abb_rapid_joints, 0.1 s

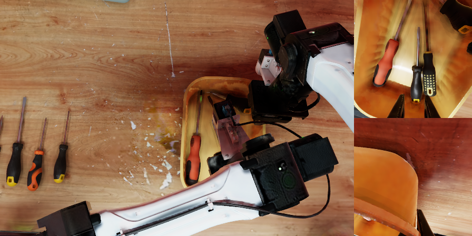R joints 19 116 82 -69 -16 14, 291 -170 48, -28 19 -94, -1 -98 -20, 4. L joints -68 134 123 -79 -10 -87, 198 -106 88, 16 8 -98, 33 -94 -2, 25. Camera 157 0 763, 18 0 -98, 4 -100 1
T_ROB_R: MoveAbsJ [18.9,115.9,81.7,-68.7,-16.0,14.5], vmax, fine, tool0;
T_ROB_R: g_MoveTo 4.0;
T_ROB_L: MoveAbsJ [-67.8,134.2,123.3,-78.9,-9.9,-87.4], vmax, fine, tool0;
T_ROB_L: g_MoveTo 25.2;

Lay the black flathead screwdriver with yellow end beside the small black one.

T_ROB_R: g_MoveTo 0.0;
T_ROB_L: MoveAbsJ [-67.7,133.7,121.1,-76.6,-9.8,-87.4], vmax, fine, tool0;
T_ROB_L: g_MoveTo 24.8;
